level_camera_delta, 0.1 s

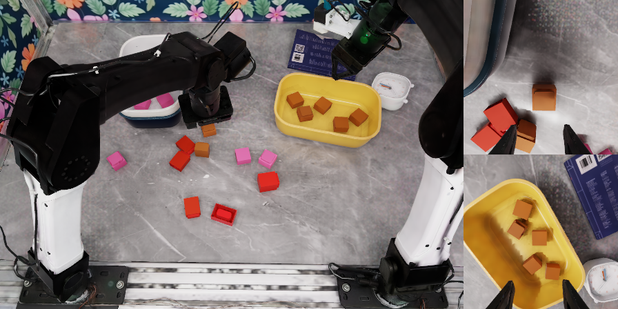R 236 540 508, -17 97 15, 70 1 72, 49. L -64 631 436, -7 97 21, 96 1 28, 49. Camera 701, -1 88 48, 100 1 0

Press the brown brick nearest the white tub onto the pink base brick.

R500500500500500500501 L504501502501500500501
